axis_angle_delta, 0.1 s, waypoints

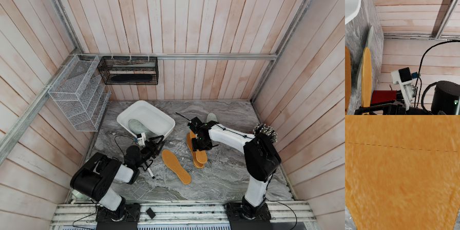R 308 -109 66, 15 0 -99, 10 -99 2, 57. L 312 103 155, 71 -70 -5, 5 -2 100, 52. Camera -122 49 892, 64 0 -77, -1 -100 0

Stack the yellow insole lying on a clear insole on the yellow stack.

right position: -0.9 0.9 0.6; rotation: 0.49 -0.75 0.44 2.1; gripper: 1.6
left position: -1.8 -1.0 -0.2; rotation: -0.21 -0.52 -0.83 3.1; gripper: 5.2
